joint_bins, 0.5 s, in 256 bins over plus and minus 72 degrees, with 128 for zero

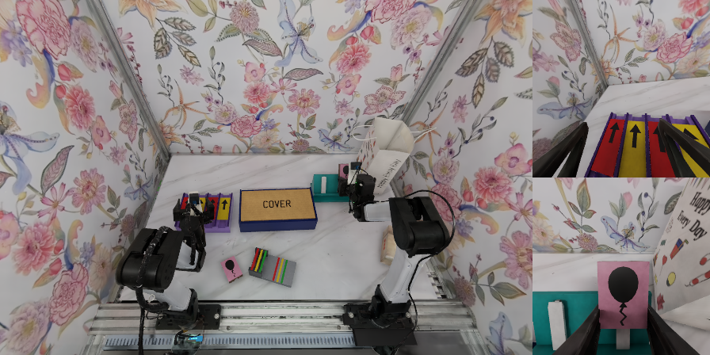R joints 2 109 48 40 2 -1, 501 -290 105, 93 0 -37, 1 -100 2, 54. L joints -5 92 11 76 -21 11, 362 331 148, 96 27 -6, 25 -94 -21, 94. Camera -135 57 881, 64 0 -77, -1 -100 0

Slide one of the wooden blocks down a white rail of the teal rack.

128 130 121 136 128 128 107 128 128 128 128 128 128 255
